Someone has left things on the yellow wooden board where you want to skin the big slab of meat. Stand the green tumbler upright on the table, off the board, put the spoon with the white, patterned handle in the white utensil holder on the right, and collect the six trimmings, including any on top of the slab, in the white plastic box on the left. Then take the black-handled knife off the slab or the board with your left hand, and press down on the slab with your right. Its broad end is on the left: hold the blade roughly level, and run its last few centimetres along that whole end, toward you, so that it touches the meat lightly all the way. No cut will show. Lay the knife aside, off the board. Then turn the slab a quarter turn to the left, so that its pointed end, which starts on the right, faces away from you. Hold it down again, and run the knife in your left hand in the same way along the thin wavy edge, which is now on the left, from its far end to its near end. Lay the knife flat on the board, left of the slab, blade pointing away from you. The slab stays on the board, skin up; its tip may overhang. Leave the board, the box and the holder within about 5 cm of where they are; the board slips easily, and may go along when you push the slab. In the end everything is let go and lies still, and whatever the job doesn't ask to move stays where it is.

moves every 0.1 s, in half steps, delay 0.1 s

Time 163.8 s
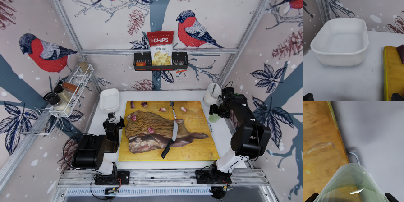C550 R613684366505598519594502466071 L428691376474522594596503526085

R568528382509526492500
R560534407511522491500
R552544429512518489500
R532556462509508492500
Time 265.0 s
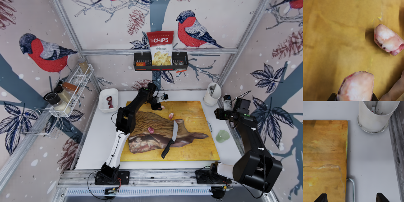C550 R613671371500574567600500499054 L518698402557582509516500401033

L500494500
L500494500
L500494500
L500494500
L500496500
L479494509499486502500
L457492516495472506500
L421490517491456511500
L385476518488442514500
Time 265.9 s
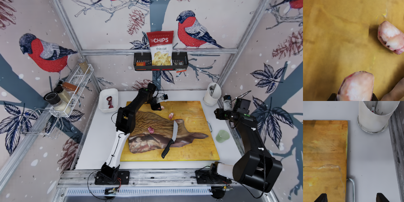C550 R613671371500574567600500499054 L514701402553584510524496403033

L353458523489428517500
L338446528489422517500
L335448528490418515500
L334460520487416515500
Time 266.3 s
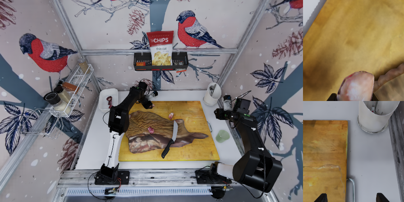C550 R613671371500574567600500499054 L490696408540589522558494419033

L335472507484414516500
L337474501484412513500
L336472496484412513500
L333470493484410513500
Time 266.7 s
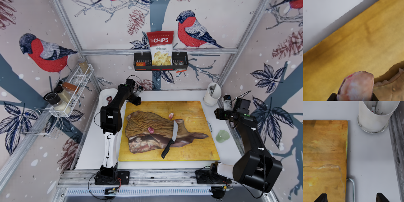C550 R613671371500574567600500499054 L465694412523593529587494452033

L339466493484412513500
L345460495486412514500
L350466504491416514500
L350490504488418511500
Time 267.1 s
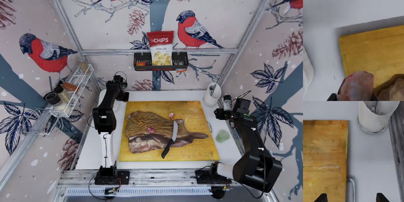C550 R613671371500574567600500499054 L440684415505594535600497494033

L340506517498416509500
L331502530509414508500
L343502522516418509500
L360500518521422510500
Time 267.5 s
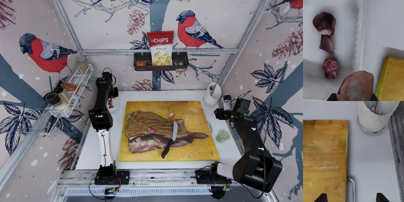C550 R613671371500574567600500499054 L414682421487592538594499535033

L401532506508446506500
L430550506497468503500
L457576511493486502500
L471602510489494501500
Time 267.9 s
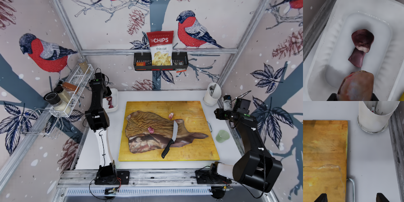C550 R613671371500574567600500499054 L402686423478590538584498554033

L483608499484496500500
L486598504487498500500
L486584507493498502500
L487578500495498503500
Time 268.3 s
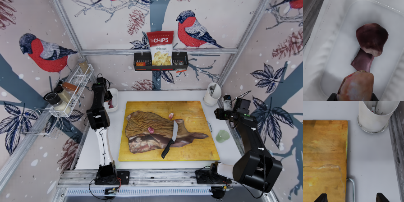C550 R613671371500574567600500499054 L401700423480593531584501554033

L489560491493498502516
L491534489495498503516
L490510497500498503511
L490508494
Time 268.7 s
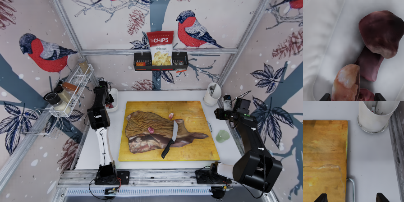C550 R613671371500574567600500499054 L401708422480594528584502554047

L491508492
L490502494
L490500494
L491500492
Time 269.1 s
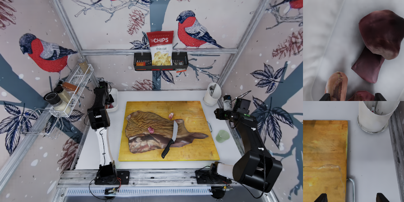C550 R613671371500574567600500499054 L401709421480594528584502554047

L491500492
L492498494
L494498495
L497496495
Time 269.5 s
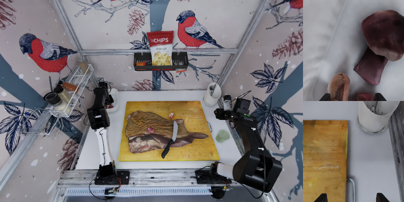C550 R613671371500574567600500499054 L400709421479594528584502555047

L500494497
L501494498
L503492500
L503492500
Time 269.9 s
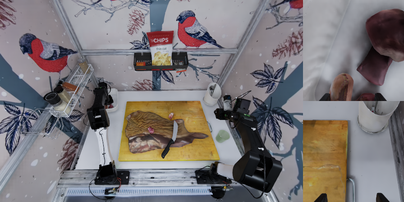C550 R613671371500574567600500499054 L400710420479594527584503555047

L503492500
L503492500
L502492501
L502492501
L502496501
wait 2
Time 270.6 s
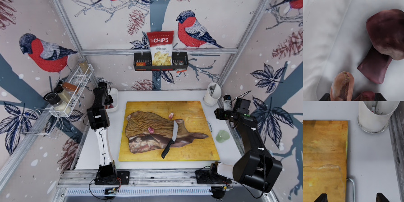C550 R613671371500574567600500499054 L400709420479594527584503555047

hold
L505482488494500500507
L508464475488500498507
L509424476496498499506
L508398481503498503500
L517396480506500502500
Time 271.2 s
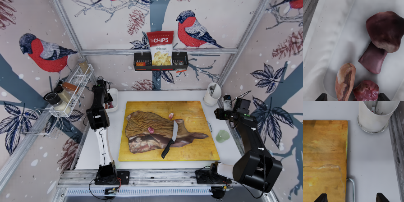C550 R613671371500574567600500499054 L400699418479594526583504555056

L523392482509504502500
L553418490506518500500
L579446493500532497500
L615482497497544495500
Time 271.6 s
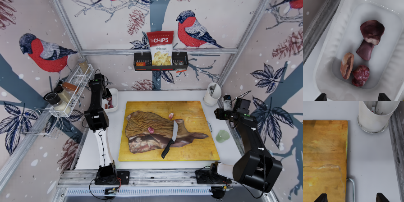C550 R613671371500574567600500499054 L403684417478592532585502553056

L640502498498552493500
L660514490499556492500
L667510494506558492500
L670506497511560491505
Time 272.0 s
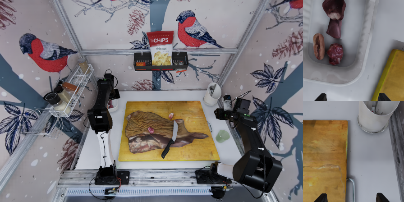C550 R613671371500574567600500499054 L428683412488594532596503528056

L670508494511562491505
L669512488511564491500
L669516483509564489500
L669516480507562488500
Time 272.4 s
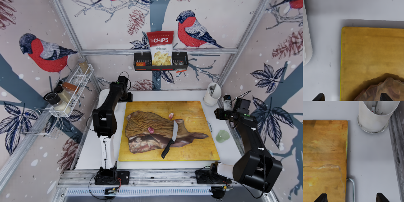C550 R613671371500574567600500499054 L452684408499594535600500501060

L667514481507562488500
L667514478506562490500
L668516474505562488500
L668518471503562487500
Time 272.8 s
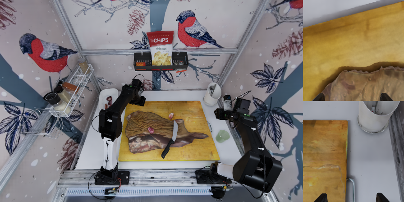C550 R613671371500574567600500499054 L481685401515593534594497467060

L671524471503560487500
L671530474502560488500
L672540475499558489500
L661548476498556490500
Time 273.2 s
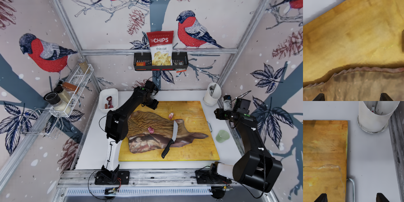C550 R613671371500574567600500499054 L507684396529590532581495441060

L647550472494552492500
L617546479495540493500
L597542487497530495500
L559542492494518498500
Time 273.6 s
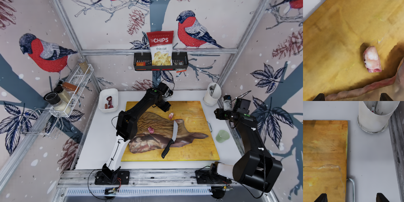C550 R613671371500574567600500499054 L528685393538588527567494426060

L534540497493512499500
L517542496490508499500
L512542495490508499500
L514542496490508499500
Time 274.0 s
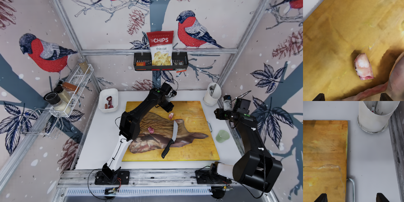C550 R613671371500574567600500499054 L530685393539588527565495424060

L514542496491508498500
L511538496493506499500
L507526498
L506512500
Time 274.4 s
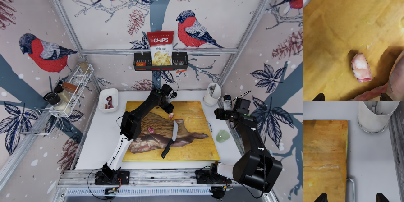C550 R613671371500574567600500499054 L532689392540589522563492422060

L503508503
L502506501
L500504503
hold
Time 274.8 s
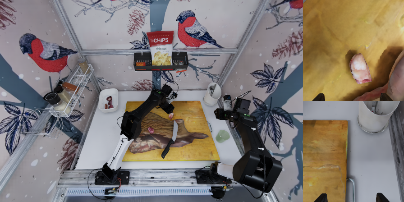C550 R613671371500574567600500499054 L532691392540589522562491422060

L500496503
L500496503
hold
hold
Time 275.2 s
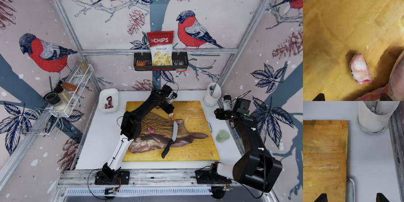C550 R613671371500574567600500499054 L532691392540589522562491422060

hold
L507514498502496504500
L514532496502492507500
L519552495504488511500
L525570492504486514500
L525576495505486512500
L520570501505488509500
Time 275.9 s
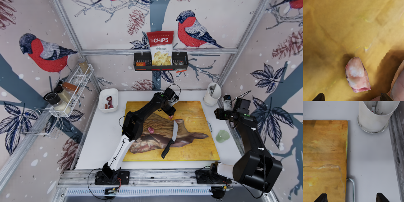C550 R613671371500574567600500499054 L536699390535590524564495423060

L512560510505488504500
L510554516506490502500
L507550514504492501500
L508548509504494501500
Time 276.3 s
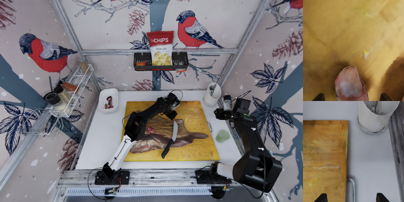C550 R613671371500574567600500499054 L538708390534591525566496425060

L506538505502494501500
L501532498
L497528495498496506500
L495526491496496507500
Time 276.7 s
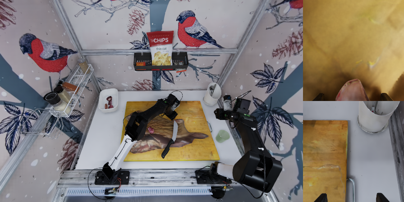C550 R613671371500574567600500499054 L540710392536589528566497425060

L493520489496496507495
L493516489496496507495
L493516489496496507490
L493516489495496506490
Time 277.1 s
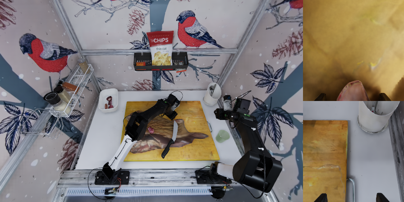C550 R613671371500574567600500499054 L540710393535589529567498425053

L493506489495496506490
L495496488495498506490
L495492488495498506490
L494488492496498505490
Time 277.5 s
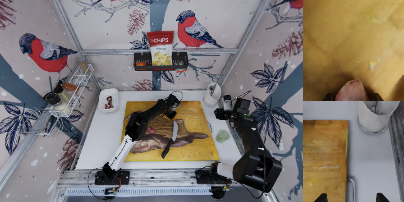C550 R613671371500574567600500499054 L540710392534590528567498425038

L494488495497496503490
L496490499499496502490
L497492500500498500490
L499490502502498501490
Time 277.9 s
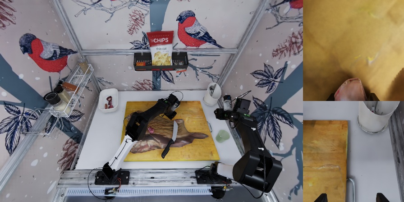C550 R613671371500574567600500499054 L539710391533591526567498426034

L499490502502498501495
L499490502502498501495
L500490503501498498495
L502492501501498498505
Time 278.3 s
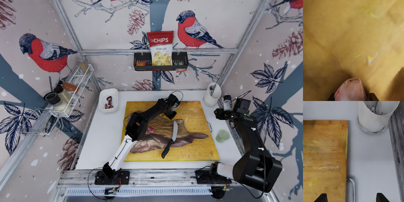C550 R613671371500574567600500499054 L539710391532591526567498426033

L502494501
L502494501
L502494501
L502494501
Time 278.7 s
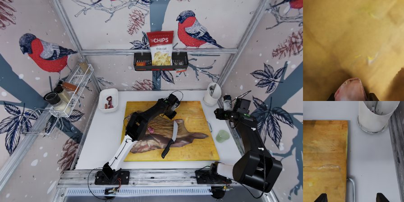C550 R613671371500574567600500499054 L539710391532591526567497426033

L500494500
L500494500
L500494500
L500494500
L500494500
L500494500
L490478497500502500500
L481460492
L464418499505500497500
L454380508509496492500
L428370526516480487500
L400382544517462486500
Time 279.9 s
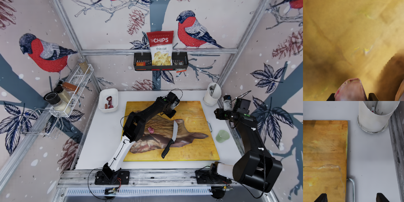C550 R613671371500574567600500499054 L535696390535589531569498427033

L361428548513446488500
L341462555512434489500
L330484556509432492500
L332482563511434491500
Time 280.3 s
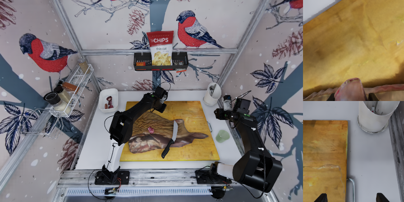C550 R613671371500574567600500499054 L510689395527587542587498450033

L337474572516432487500
L338470575519426484500
L339470576520426485500
L339474576520426485500
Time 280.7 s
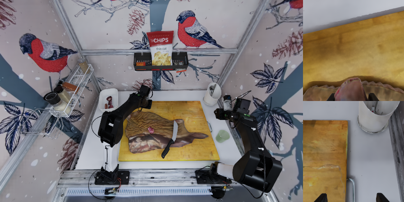C550 R613671371500574567600500499054 L483687405513584553599495484033

L339478576517428486500
L336482574516428487500
L338484578515428489500
L341486583515426489500
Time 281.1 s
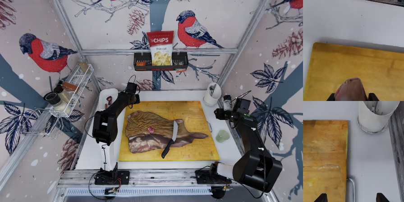C550 R613671371500574567600500499054 L457684415496580561597489521033

L346498590513432490500
L347514583508436491500
L347520583508440491500
L345520582508440491500
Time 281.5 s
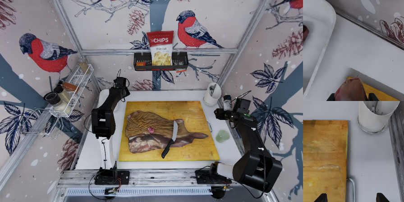C550 R613671371500574567600500499054 L434681430480574564584480550033

L350512591518440491500
L355508598525442492500
L381526583526452493500
L403550565524462497500
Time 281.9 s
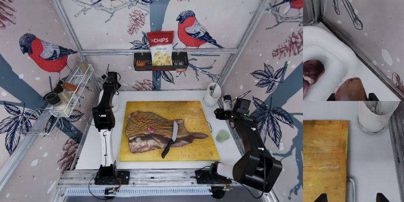C550 R613671371500574567600500499054 L412678447465565568567466566033

L439594532503478497500
L462610523493490499500
L475608518492496501500
L478598513492496501500
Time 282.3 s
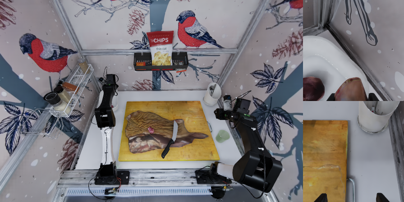C550 R613671371500574567600500499054 L406692450462567564561466572033

L480582512
L479578509
L480564502499496502516
L480556496496498502516
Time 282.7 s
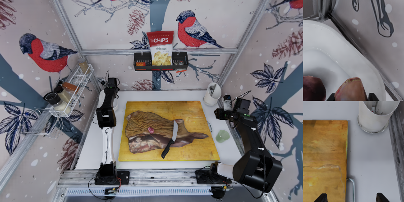C550 R613671371500574567600500499054 L406700451462568562561468573035

L481534497499498502510
L480520502
L480512502
L482510500
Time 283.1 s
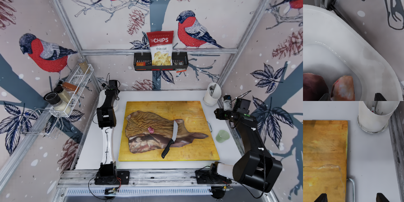C550 R613671371500574567600500499054 L406705451462569561561469573047

L482510500
L482510500
L483508499
L489508501
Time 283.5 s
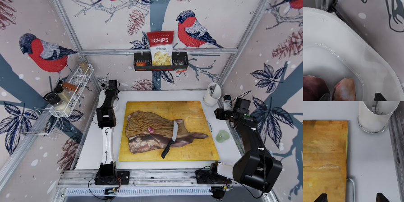C550 R613671371500574567600500499054 L404705450461569561560468573047

L494508500
L500510500
L503510500
L503510500
L503510500
L503510500
L503508500
L501508498
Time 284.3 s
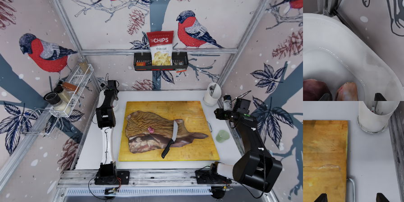C550 R613671371500574567600500499054 L404705451461568562560468573047

L501506498
L501506498
L501506498
L501504498
L501504498
L501504498
L500504497
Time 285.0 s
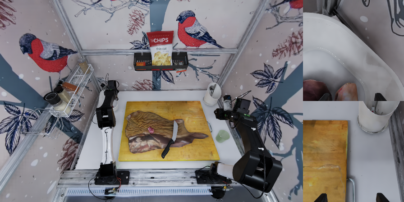C550 R613671371500574567600500499054 L404706451461568562560468573047

L501504496
L501502496
L501502496
L503492484493498499500
L506480471486498498500
L510440464487498500500
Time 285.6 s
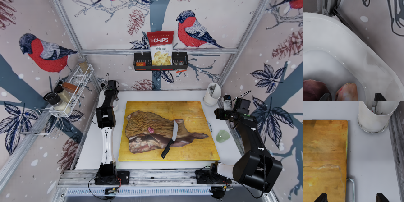C550 R613671371500574567600500499054 L403706451461569561560469574047

L511400462493498499500
L517356464
L526310467513502500500
L545302462511510499500
